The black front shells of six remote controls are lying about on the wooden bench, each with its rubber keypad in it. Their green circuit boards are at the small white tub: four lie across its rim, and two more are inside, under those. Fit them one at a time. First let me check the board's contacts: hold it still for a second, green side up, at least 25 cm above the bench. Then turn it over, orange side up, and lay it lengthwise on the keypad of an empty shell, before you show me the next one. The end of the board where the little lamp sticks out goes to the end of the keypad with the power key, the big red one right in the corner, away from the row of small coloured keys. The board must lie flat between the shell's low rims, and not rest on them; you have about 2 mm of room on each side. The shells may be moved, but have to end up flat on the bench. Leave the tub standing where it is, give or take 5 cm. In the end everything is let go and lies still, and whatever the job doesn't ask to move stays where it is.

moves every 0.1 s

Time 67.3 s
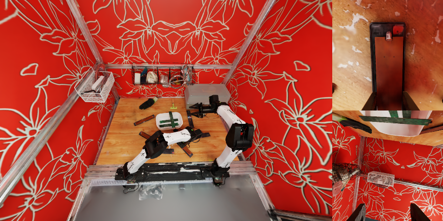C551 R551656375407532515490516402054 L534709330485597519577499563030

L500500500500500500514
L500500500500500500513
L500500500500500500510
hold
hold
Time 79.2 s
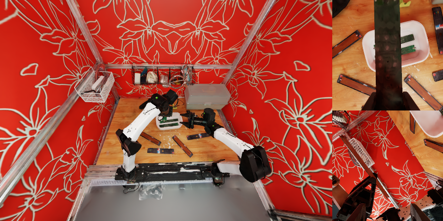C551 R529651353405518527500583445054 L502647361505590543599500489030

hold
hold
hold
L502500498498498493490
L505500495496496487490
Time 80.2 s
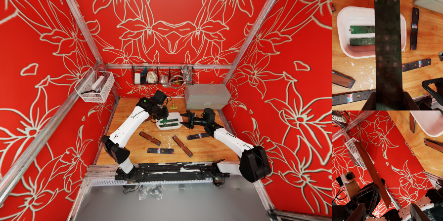C551 R529651353405518527500583444054 L503648354540586532589455510030

L538494486481485444490
L539490488482486444490
L539486490483486444490
L538483492485488447490
L536479493486489449490
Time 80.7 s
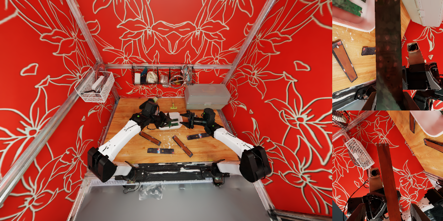C551 R529651353405518527500583444054 L511651346578557528544420541030

L533476496488490454490
L531475495490492458490
R496498500 L528475496494495467490
R491497499 L524477497496497474490
R483495500 L517479499499498482490
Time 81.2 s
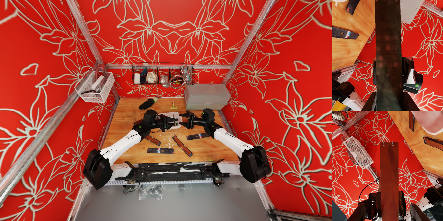C551 R527651351405518525501583444054 L519647345591527532506416554030

R477494503 L511486500500499488490
R480493507 L506493500500500493490
R485494511501504500500 L504499499500500496490
R493495512502504500500 L504502499
R497494511502504501500 L504504498
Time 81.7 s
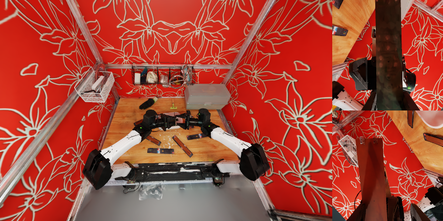C551 R521651350405520524502581442054 L520644346591521535499415553030

R498494509503503501500 L504503496
R498493509503502501500 L504503496
R498494508503502501500 L504502496
R498494508503502501500 L504502496
R498494507503502501500 L504503496
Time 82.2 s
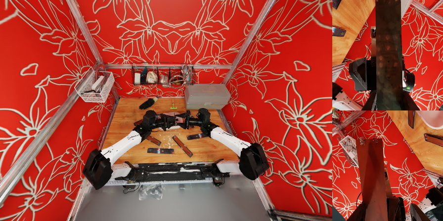C551 R521651351405519525501582442054 L520644346591519536497415553030

R498494506503502501500 L504503495499503501490
R499495504 L504503495498503501490
R499496502 L504504494498504501490
R499497501 L504504495498504501490
R499497501 L504503495498503501490
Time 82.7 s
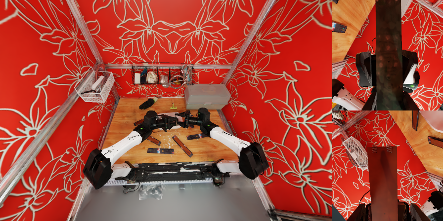C551 R520650353405518527500583445054 L523644343593519531500416554030

L498502502
R502503499 L493500510500495501490
R502504498 L493498511501495500490
R502504498 L493498510501495500490
R502504499 L495498509501495500490
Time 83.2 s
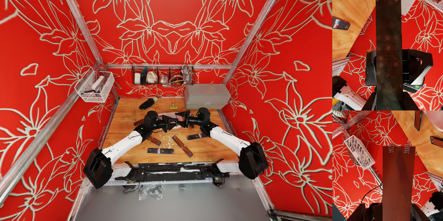C551 R520649353405517527499584446054 L523645343593520530501416555030

R502504499 L497498506501497500490
R501504498 L498497504
R501504498 L499497502
R501503498 L500497501
R501502499 L500497500
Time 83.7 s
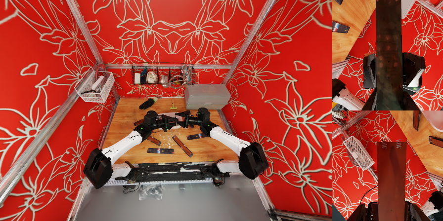C551 R520650353405518527500583445054 L522645344592521532500416555030

R500502498 L500497500
R500501498 L501497500
R500501498 L501497500
L500498500
R500501498
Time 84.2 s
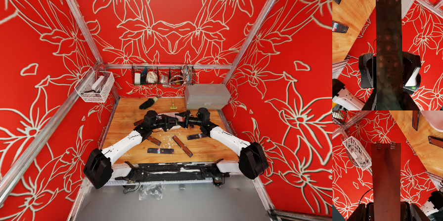C551 R520650353405518527500583444054 L522644344592520532499416554030

hold
hold
hold
hold
R500499500500500500465
R500499500500500500465
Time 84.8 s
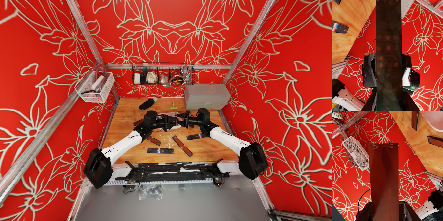C551 R520650353405518527500583444034 L522644344592520532499416554030

R500499500500500500481
R500499500500500500491
R500499500500500500491
R500499500500500500491
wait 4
L500499500501500500514
L500499500501500500514
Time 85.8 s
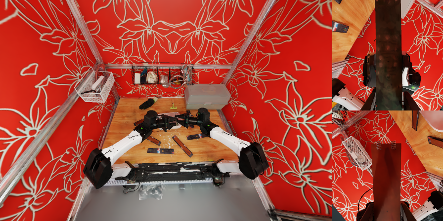C551 R520650352405519527500583444030 L522644344593520532499416554037

R501500501 L499500501501499500511
R502497502 L498502501
R509497502501501499490 L488504502501500502500
R517499501500501498490 L479506504502501503500
R527505500498504492490 L474514512511510509500
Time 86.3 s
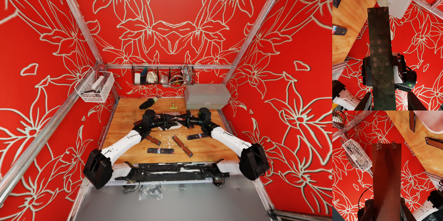C551 R523651353406521528501581442030 L518643347592519533499414550042

R532513498496506486490 L475523516520519516500
R535520497493508480490 L485531515524526521500
R537524498491509476490 L493536513525530523500
R541531500489512471490 L496537507524531523500
R545538499487514467490 L495537505524531523500
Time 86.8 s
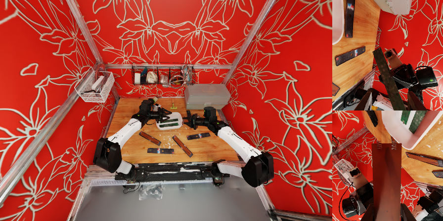C551 R536657352417545534512573432030 L512649359593532520529406515042

R548544497485515464490 L494539505524531523500
R551545496485515463490 L493541505524531524500
R551546496485515462490 L492545507525532526500
R551549497484515461490 L490548508526534528500
R552551498483516461490 L489551510529535530500
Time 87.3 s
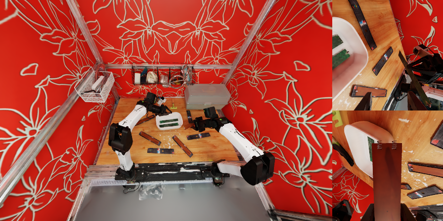C551 R552670350449579534524551417030 L512658370585552506551422464042

R553550498483516460490 L488554511530536532500
R552549497484516461490 L487556511531536534500
R551547497485516461490 L487556512532537535500
R551549497485516462490 L488557513532537535500
R551550497485516462490 L490557515532537535500
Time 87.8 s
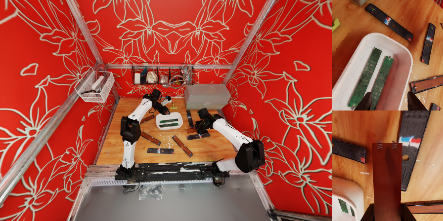C551 R568688348491598519524521405030 L509673382563577509546471416042

R547552497487515465490 L490558516530535534500
R542553497489513468490 L490558518529532532500
R531544496493509476490 L492550513521525525500
R522534497496505483490 L494544508514518519500
R515519499499503489490 L495536500505510513500
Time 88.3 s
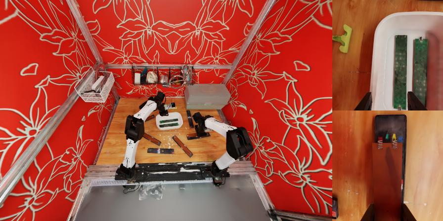C551 R577704348518598508516505401030 L507685390544587522519514403042

R511510499500501492490 L497530495499506509500
R510508497499501492490 L499524491496503506500
R510508495497500492490 L500523489494502505500
R510507494497500492490 L500522487493501505500
R510507494497500493490 L500523486492501505500
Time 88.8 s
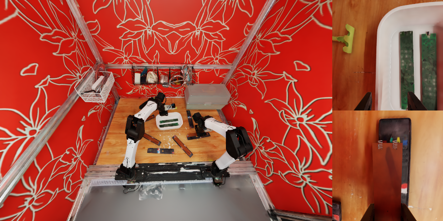C551 R578705349520597510515507401030 L507688392542588524516519403042

R508507494497500494490 L499521486492501504500
R506505495497500496490 L498516488493500503500
R504502496498500497490 L497509492496500502500
R502500497 L498501496
R501500497 L500498499
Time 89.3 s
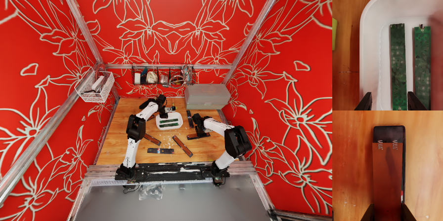C551 R580706348525597508515504401030 L507693388539590518514513402042

L500497500
L501496501
L501496501
L501496501
L501496501
L501496501
L501496501
L501496501
L501496501
L500496501
L500496501
L500497501
L500497501
L500497501
R500498503 L502501500500499500500
R500497506501500501490 L503505498499498500500
R500498506 L504515497497498501500
R500500507 L503526495494497502500
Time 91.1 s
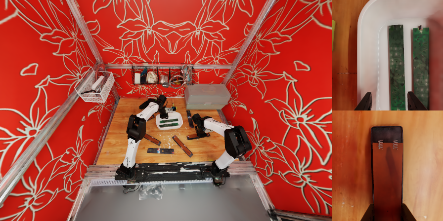C551 R580706347525597507515503401030 L508693388539590517515512402042

R500501507500499501490 L501536495492497503500
R500503506499499500490 L498546494490497504500
R499503506 L496553493489498505500
R499503506 L495554492489498505500
R500502505500499501490 L495544494491498504500
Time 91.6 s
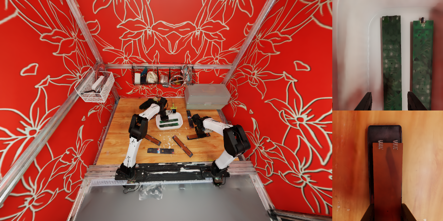C551 R580708347526596505516501401030 L508703386536593511516506401042

R501503503499500500490 L494535496493498504500
R500502503 L495527498494498503500
R500502503 L495522498495498502500
R500500504 L496520498496498502500
R500499504 L496518498496499502500
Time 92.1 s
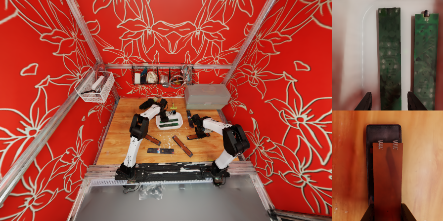C551 R580708346526596504516500401030 L507707386535593509516504401042

R500499504 L496518498496499502500
R500500504 L496518498496499502500
R500499504 L497516497496499502500
R500499504 L498510498
R500499504 L499504499
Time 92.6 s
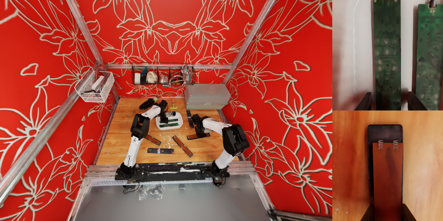C551 R580709347526596504516500401030 L507711385533594506516501401042

R500499502
hold
hold
hold
R500500500500499501514 L500499500500500500476
R500500500500500501514 L500499500500500500476
